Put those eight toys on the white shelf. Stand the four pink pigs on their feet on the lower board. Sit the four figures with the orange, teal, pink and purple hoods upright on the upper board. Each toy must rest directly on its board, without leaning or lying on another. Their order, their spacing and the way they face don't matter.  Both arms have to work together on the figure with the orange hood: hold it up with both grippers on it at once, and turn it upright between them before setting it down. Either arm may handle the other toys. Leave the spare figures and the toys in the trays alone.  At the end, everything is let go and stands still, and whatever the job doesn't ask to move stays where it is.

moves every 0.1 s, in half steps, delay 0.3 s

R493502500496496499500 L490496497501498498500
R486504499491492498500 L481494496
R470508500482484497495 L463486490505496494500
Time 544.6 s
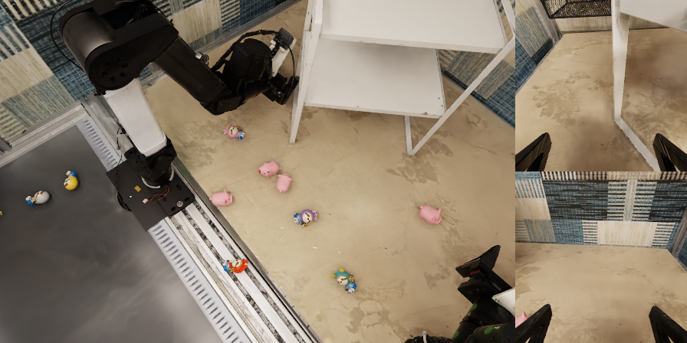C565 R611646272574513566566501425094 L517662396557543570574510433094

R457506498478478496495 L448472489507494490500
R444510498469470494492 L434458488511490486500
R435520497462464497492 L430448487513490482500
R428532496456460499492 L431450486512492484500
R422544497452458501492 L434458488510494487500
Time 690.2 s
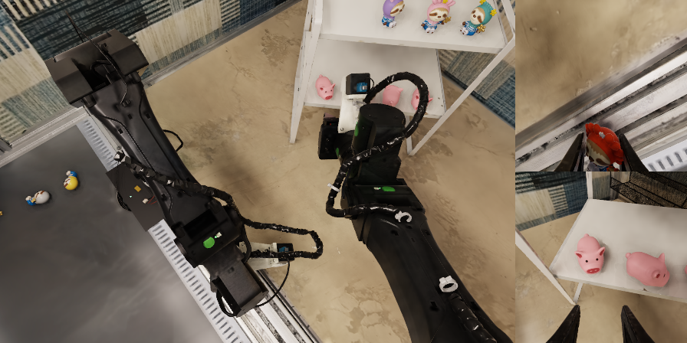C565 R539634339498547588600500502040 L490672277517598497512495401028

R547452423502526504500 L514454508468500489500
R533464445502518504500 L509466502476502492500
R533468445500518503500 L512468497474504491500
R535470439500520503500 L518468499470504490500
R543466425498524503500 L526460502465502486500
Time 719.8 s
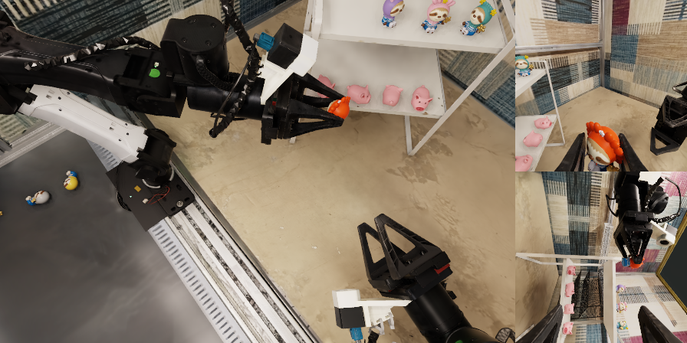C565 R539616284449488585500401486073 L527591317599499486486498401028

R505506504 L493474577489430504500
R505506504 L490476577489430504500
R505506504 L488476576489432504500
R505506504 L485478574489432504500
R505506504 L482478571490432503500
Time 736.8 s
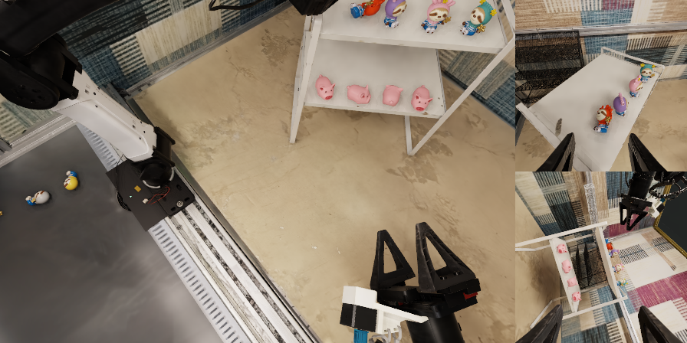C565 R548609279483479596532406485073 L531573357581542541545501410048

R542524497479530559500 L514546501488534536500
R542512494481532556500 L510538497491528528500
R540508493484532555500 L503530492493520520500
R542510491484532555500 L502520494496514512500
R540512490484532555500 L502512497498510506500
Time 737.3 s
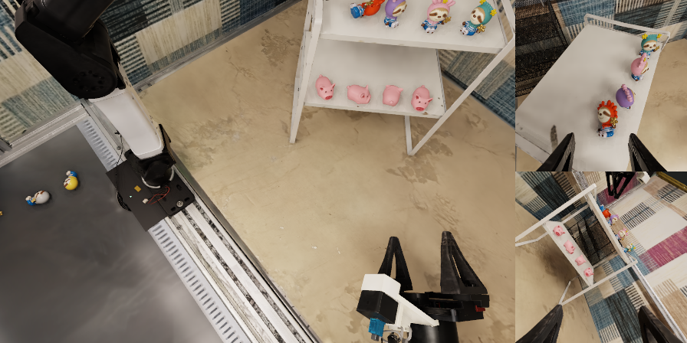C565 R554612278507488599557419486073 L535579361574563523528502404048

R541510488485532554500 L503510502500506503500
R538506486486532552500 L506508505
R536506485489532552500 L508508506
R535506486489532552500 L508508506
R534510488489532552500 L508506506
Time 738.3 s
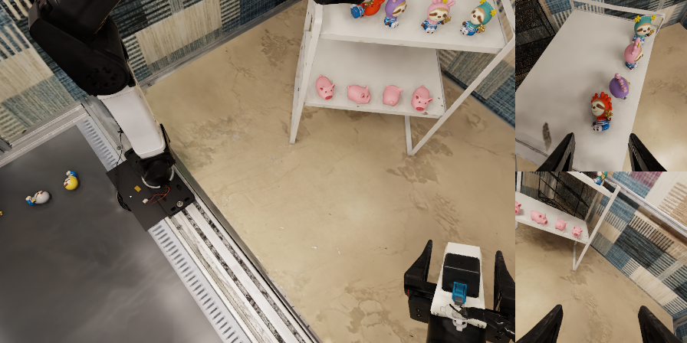C565 R568612273543519588585458467073 L534580359572567519524502403048

R531508486490532550500 L508506506
R528508486491530548500 L508506506
R524508485493528542500 L508506506
R517508488495524536500 L508506506
R513506490495520534500 L508506506
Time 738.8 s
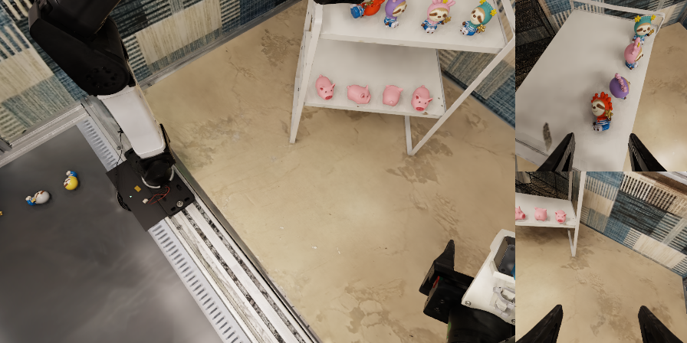C565 R574611271551538577586479453073 L534580359572567519523502403048

R513504490496518532500 L508506503
R512500491498516526500 L507504500
R506502495498512523500 L504502501
R501500498499510522500 L504502501
R500498500501506516500 L504502501
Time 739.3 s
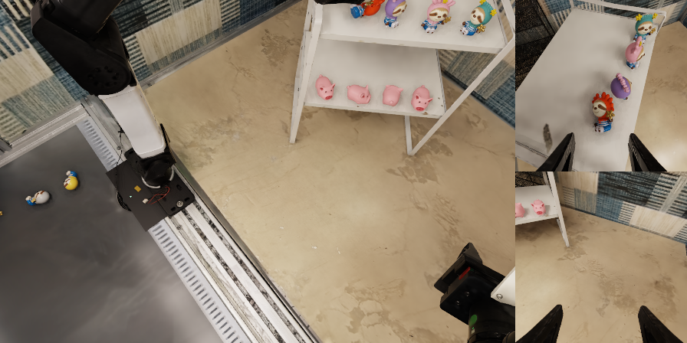C565 R578612268553553566580493441073 L535581360572567518523502403048

R498498503503502510500 L504502501
R496500502502500507500 L504502501
R495496504504498505500 L504502501
R496494505504498505500 L504502501
R495494506505498504500
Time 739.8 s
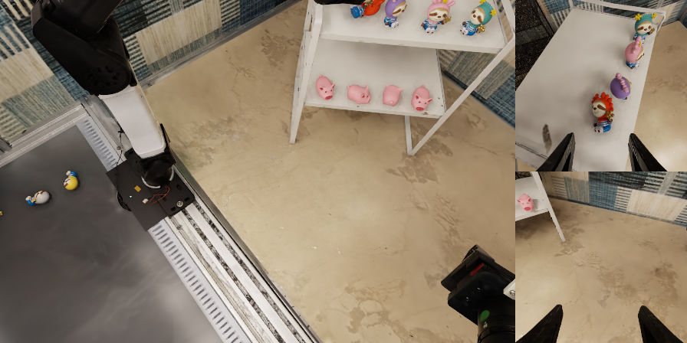C565 R579613268552558563578496438073 L535581360572567518522502403048

R494492508505498504500
R494492508505498504500
R494492508505498504500
R496492509505498504500
R496490509506498502500
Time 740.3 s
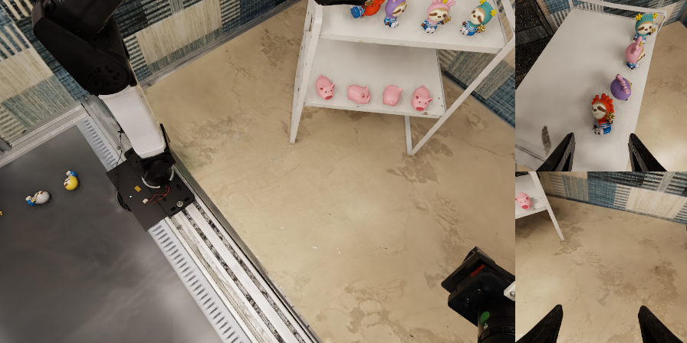C565 R579614267553558562578497437073 L535581360572567518522502403048

R497490508506498502500
R497490508506498502500
R497490508506498502500
R496490509506496502500
R496490509506496502500
R496490509506496502500
R497490508
R497490508
R497490508
R497490508
R497490508
R497490508
R497490508
R497490508
R498492506
R499494504
R500496503
R500496503
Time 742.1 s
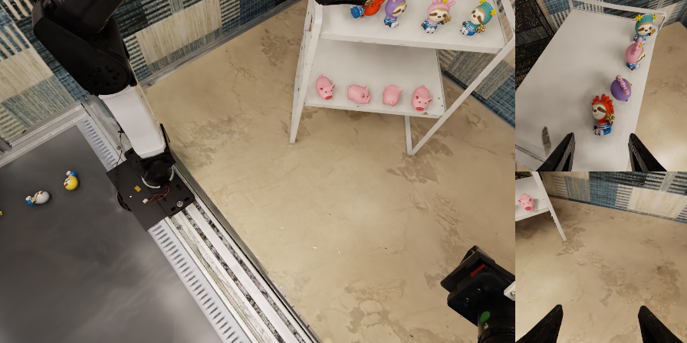C565 R579613268551558563578499438073 L535581360572567518522502403048

R500494503 L515512504498500503511
R502496504 L530522507498500506511
R502496504 L531524508498500506506
R502496504 L534528511497500508500
R502496504 L529520512498500506500
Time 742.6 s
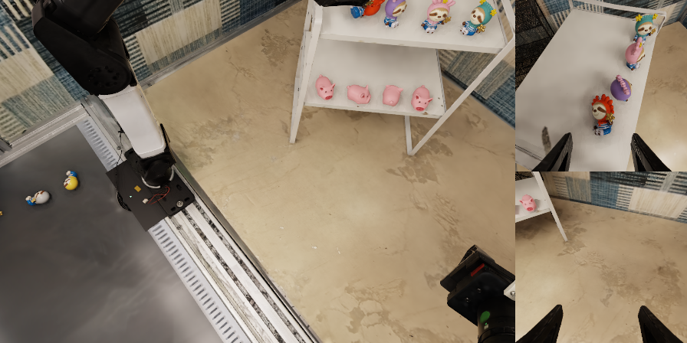C565 R579613268551558563578499438073 L536582360571568518522502403058

R502496504 L526514509
R502496504 L522514507499500504500
R500496503 L519512504
L518512506500500503500
L515512506500500503500
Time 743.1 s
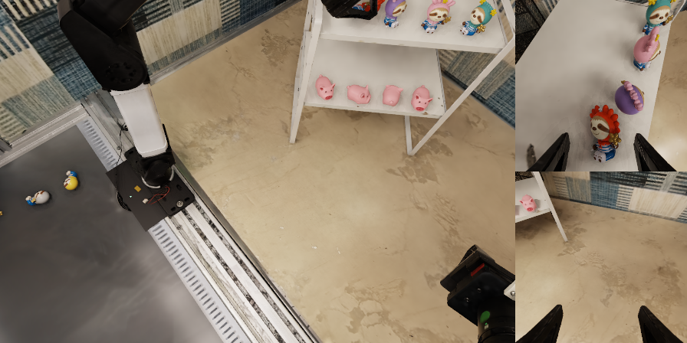C565 R579613268551558564578499438073 L541589362567573516522501403058

L514508505
L514512505500500503500
L514514505499500504500
L514514505
L512510504
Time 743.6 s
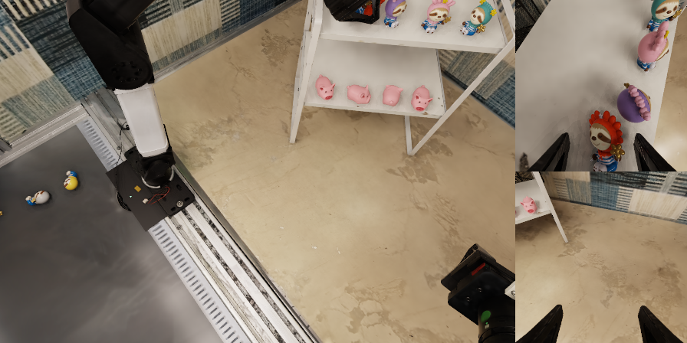C565 R579613268551557564578499438073 L542591362566574516522501403058

L508506503
L506502502
L506502502
L506502502
L506502502
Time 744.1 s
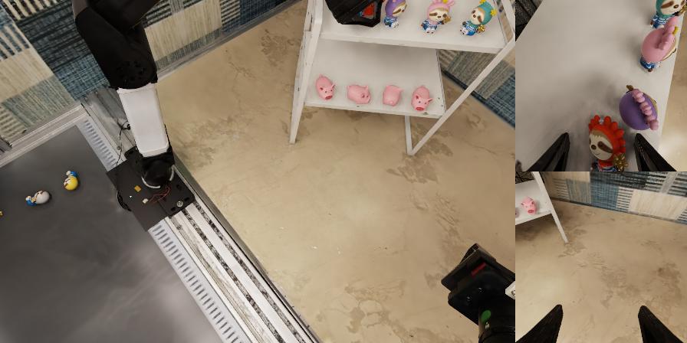C565 R579613268551557564578499438073 L543592362565575515522501402058

L506502502
L506502502
L506502502
L506502502
L506500502
L503498502
L502496501
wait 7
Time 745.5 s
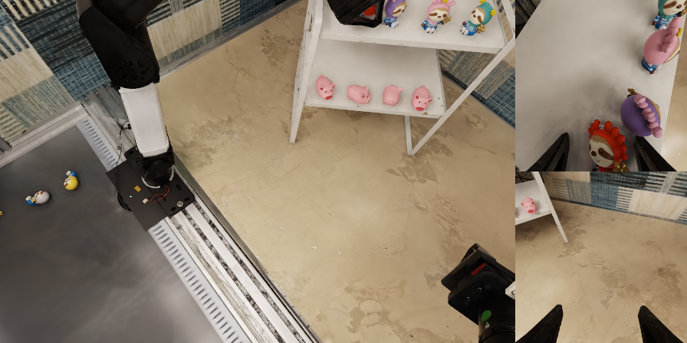C565 R579613268551557564578499438073 L544593363564575515522501402058

hold
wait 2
L498502499500500500495
L498502499500500500495
L498502499500500500492
L498502499500500500492
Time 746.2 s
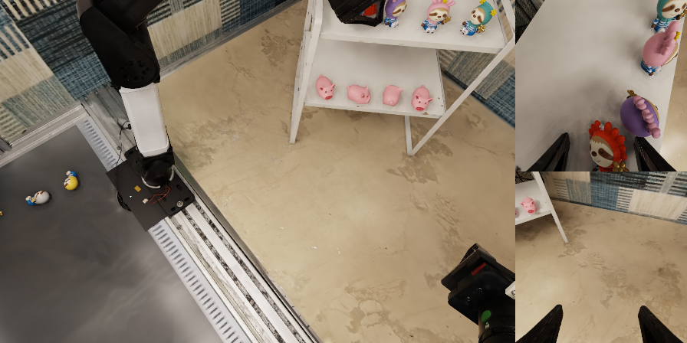C565 R579613268551557564578499438073 L544592363565575515522501402057

L498502499500500500492
L498502499500500500492
L498502499500500500492
L498502499500500500492
L498500499500500500492
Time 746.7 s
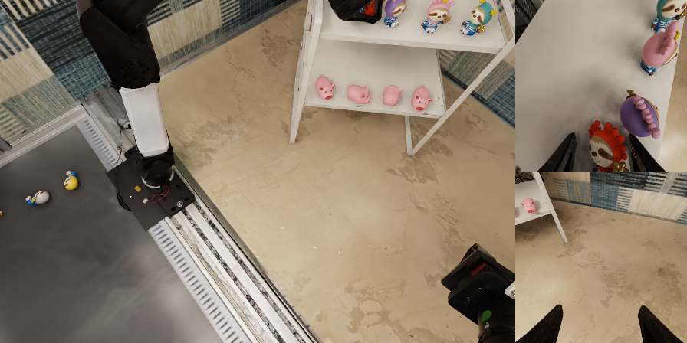C565 R579613268551557564578499438073 L544592363565575515522501402043

L497498500500500500492
L497498500500500500492
L497496500500500500492
L497498500500500500492
L497496500500500500495
